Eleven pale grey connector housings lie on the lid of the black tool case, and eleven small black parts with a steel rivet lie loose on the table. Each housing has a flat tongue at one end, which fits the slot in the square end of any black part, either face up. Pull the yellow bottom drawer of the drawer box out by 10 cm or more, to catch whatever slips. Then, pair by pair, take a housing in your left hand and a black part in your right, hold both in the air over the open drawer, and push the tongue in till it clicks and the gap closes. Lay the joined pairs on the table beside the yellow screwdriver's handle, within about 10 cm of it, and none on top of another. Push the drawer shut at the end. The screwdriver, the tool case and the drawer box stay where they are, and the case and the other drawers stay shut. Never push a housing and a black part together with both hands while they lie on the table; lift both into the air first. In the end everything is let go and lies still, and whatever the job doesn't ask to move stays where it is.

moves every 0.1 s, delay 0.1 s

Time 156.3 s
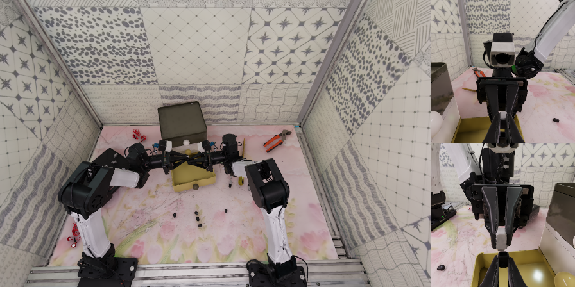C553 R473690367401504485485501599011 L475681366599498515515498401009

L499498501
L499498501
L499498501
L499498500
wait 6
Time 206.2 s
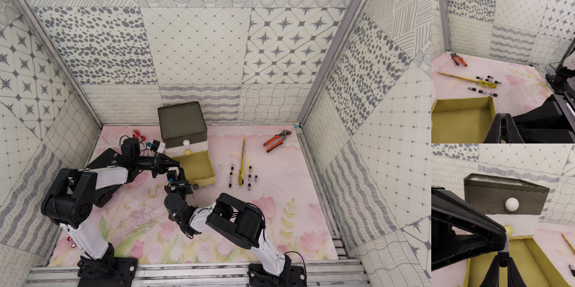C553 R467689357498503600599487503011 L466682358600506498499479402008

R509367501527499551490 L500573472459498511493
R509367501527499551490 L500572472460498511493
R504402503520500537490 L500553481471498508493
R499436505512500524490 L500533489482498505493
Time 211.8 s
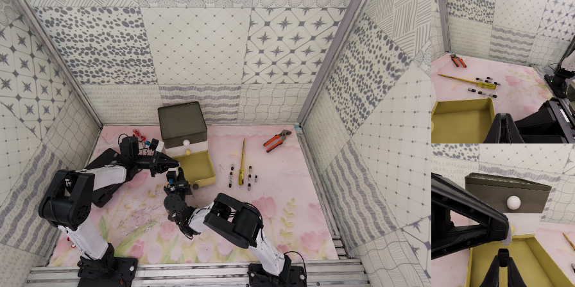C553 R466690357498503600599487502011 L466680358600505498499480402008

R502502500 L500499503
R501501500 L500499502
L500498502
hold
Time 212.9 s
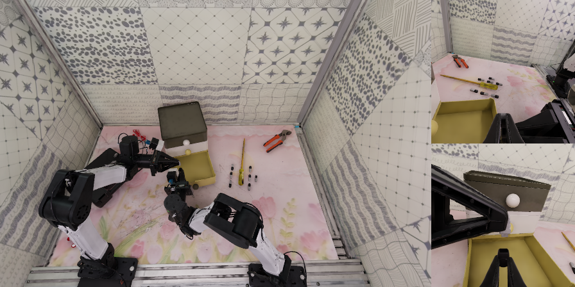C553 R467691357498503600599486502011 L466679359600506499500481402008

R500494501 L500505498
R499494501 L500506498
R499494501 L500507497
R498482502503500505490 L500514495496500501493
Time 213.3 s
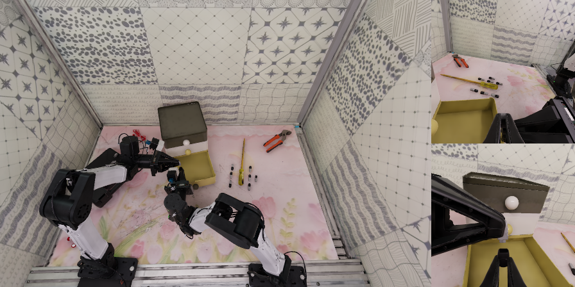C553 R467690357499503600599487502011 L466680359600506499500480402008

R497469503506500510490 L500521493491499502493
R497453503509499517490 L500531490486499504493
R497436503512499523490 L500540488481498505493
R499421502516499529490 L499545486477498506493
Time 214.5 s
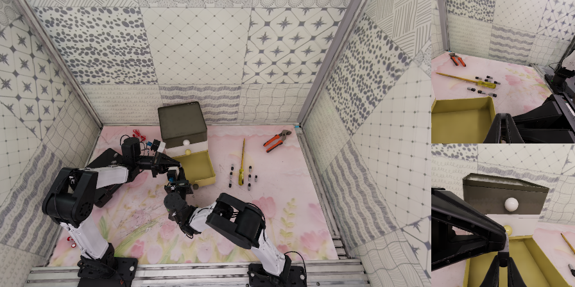C553 R467689357498503600599487502011 L466682358600505497498479402008

R499502501499500498490 L497496500503499500493
L497497499
R498498501 L498498499
R498497501 L499498499
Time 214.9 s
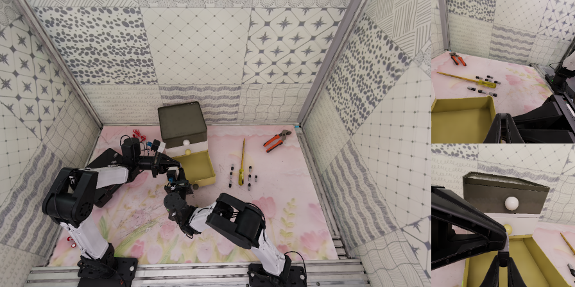C553 R467689357498504600599486502011 L466682358600505497499478402008

R498497501 L499497499
R498497501 L499497499
R499497501 L499498499
R498497501 L499497498
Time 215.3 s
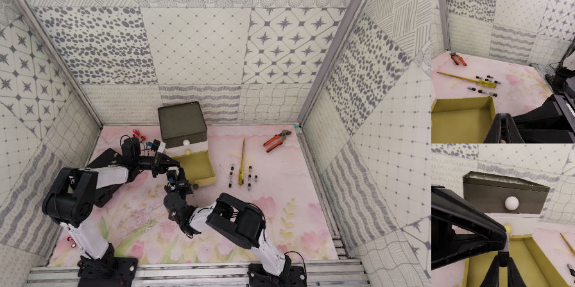C553 R467690358499504600599485502011 L466682358600506498499479402008

R498497500 L499497498
R499497500 L499497498
R499498500 L499498498
L499499498
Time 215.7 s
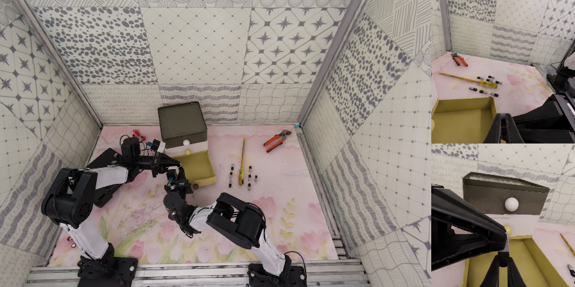C553 R467689358499504600599486502011 L466682359600506498500480402008

L499501498
L499501498
L500501498
L500501498
L500501498
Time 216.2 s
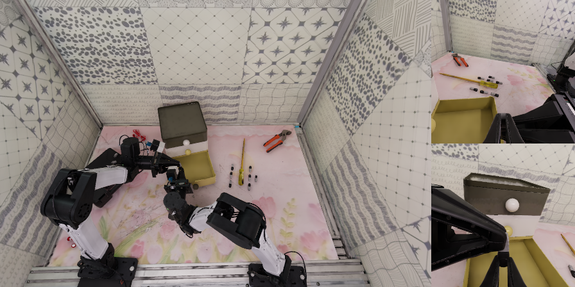C553 R467689358498504600599486503011 L466681359600506499500481402008

L500501498
L500501498
L501501498
L501501498
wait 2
L500501499499500500525
L500501499499500500525
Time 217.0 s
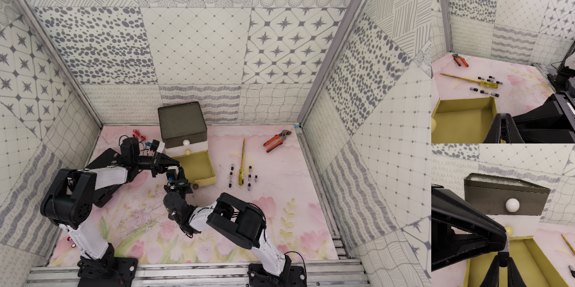C553 R467689358498504600599486503011 L466681358600506499500481402010

L500500499499500500519
L501497502
R500502500 L500497503
R500502500 L500497503
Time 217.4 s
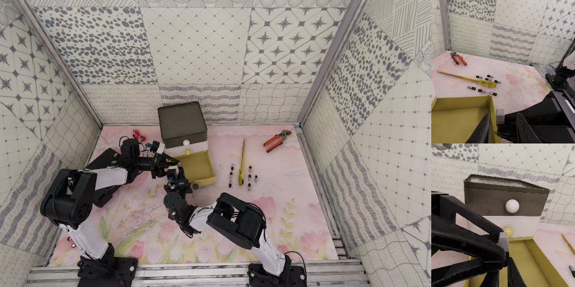C553 R467688358498503600599487502011 L466682357600506498500479402032

R500502500 L495494504502498500500
R500502500 L490492504502496500500
R500502500 L473490509499489502500
R500502500 L458490513497481504500
R501502494 L442505518486468510500
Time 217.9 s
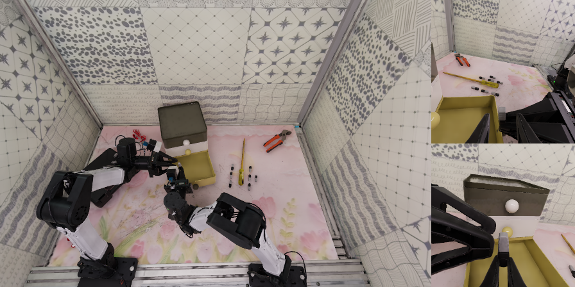C553 R467688358498503600599487502011 L461679359600506504505479402032

R502503488500498499490 L434520523477459516500
R514504477498495497490 L429533524469455523500
R525505467497491495490 L426542523464454528500
R542508468489487488490 L425543520462459532500
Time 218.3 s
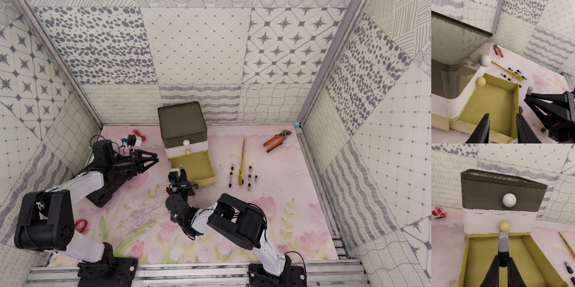C553 R470691355498506600598483503011 L441680365590522539544466417032

R552512475481483483490 L424538518463464535500
R565524482467485477490 L424535515463472537500
R575540485456487472490 L424539510460478538500
R576544485449493477490 L424545506456484539500
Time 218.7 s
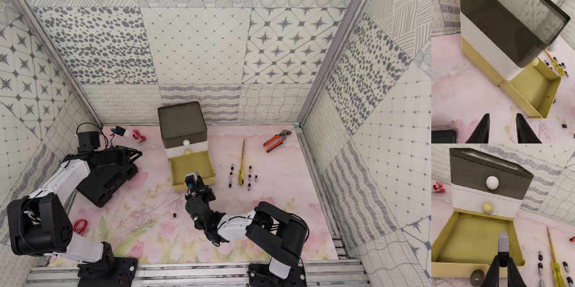C553 R489689349488523597594471518011 L420683375560559554579465450032

R576549480444497482490 L425546500453490539500
R571544482443505491490 L428542502456496537500
R567532485445511499490 L431538505458501535500
R562530488450517506490 L442538506465504530500
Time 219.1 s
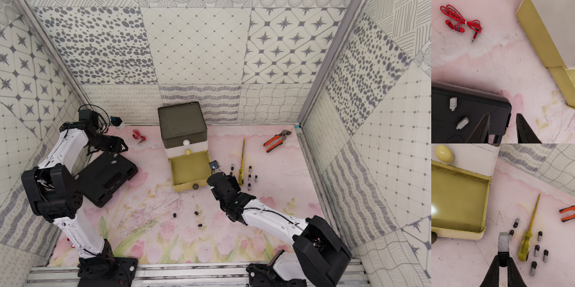C553 R513694352497563578592470527011 L399692386528590533594481471032

R560533490454521510490 L451538507470506526500
R558546487457524511490 L467534493474506519500
R556551484460525512490 L478528486478506515500
R545553482466523512490 L488520479482505510500
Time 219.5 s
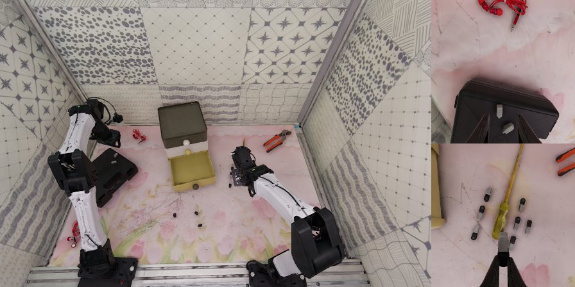C553 R535700356507588548599487509011 L386700394507599512596497471032

R534551483472520513490 L492513481487504507500
R519548486480514511490 L495510487491503504500
R510544489485510509490 L497510491493503503500
R502537492491505507490 L497511493494502503500
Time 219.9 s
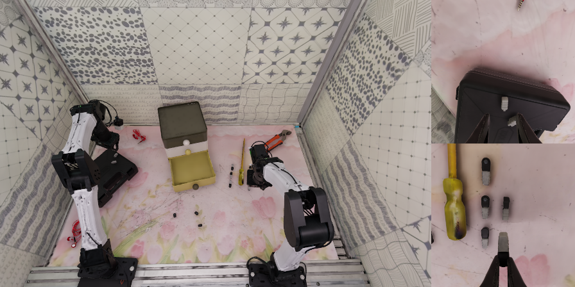C553 R549715354507597522599496489011 L384702391502600504595499469032

R499534493494503505490 L497510494494502503500
R498527492496502503490 L498510495495502502500
R499522492496501502490 L499508496496501501500
R499516492497501502490 L499504497
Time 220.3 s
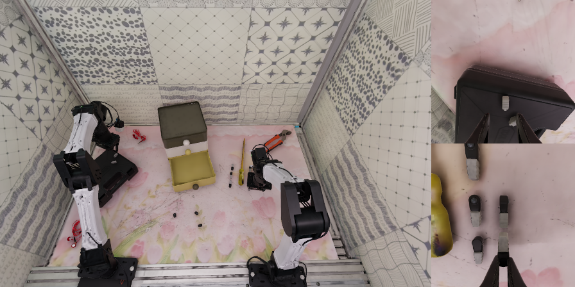C553 R550723354504598519599498486011 L383704390500600500595500468032

R499513491496501502490
R499512490496501502490
R499511489495501502490
R499511488495500501490
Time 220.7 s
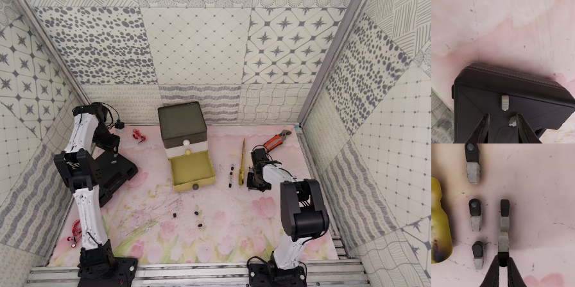C553 R550724355504598520599499486011 L383704389500600498595500468032

R500511488494500501490
R500510489495500501490
R500506492496500501490
R500503494
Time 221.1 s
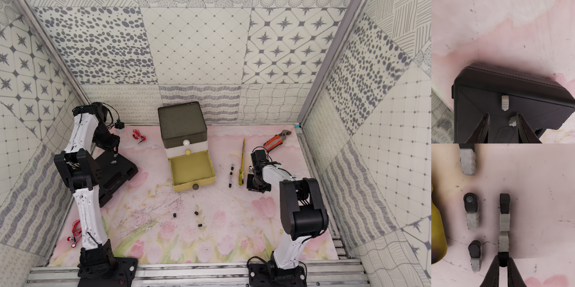C553 R549726353503598518599500486011 L383704389500600498595500467032

R500500497
hold
hold
hold
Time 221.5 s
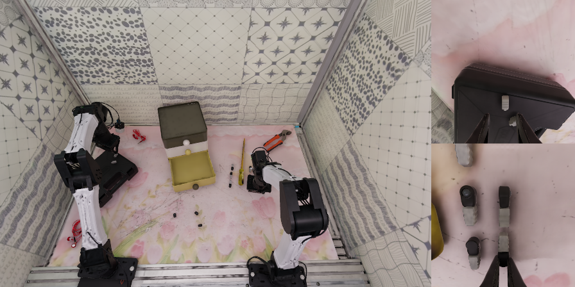C553 R549726352502599516599500486011 L383704389500600499595500467032

R500500501500500500514
R500500501500500500510
R500500501500500500508
hold
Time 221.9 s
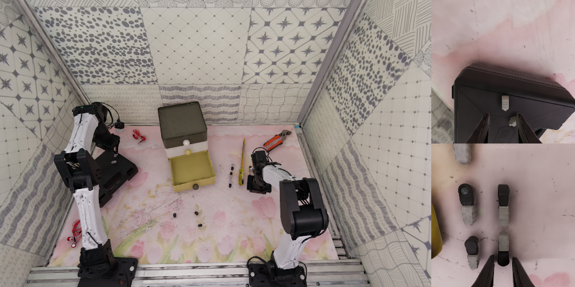C553 R549726352502599515599500486021 L383704389500600498595500467032

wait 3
R500493501
R500487501
R497470495499497499500
R494454489497493499500
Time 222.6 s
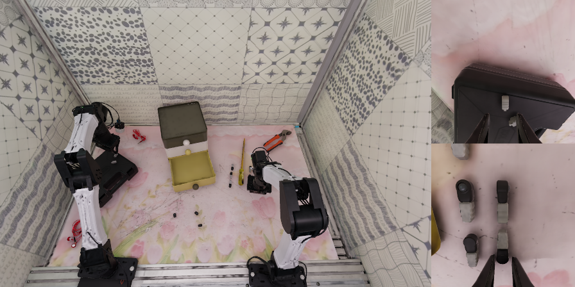C553 R550726351503599513599499486021 L383704389500600499595500467032

R479441486499482498500
R465435483501471498500
R449449471500458497511
R444465460497451496511
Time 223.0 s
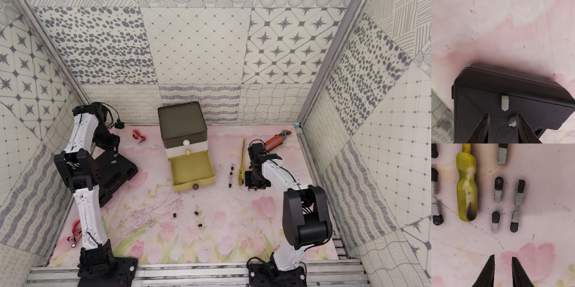C553 R543711349501599514600499502023 L383704389500600499595499467032

R443482453495446495507
R442489453495443495500
R442495456496442496500
R441498457497441497500
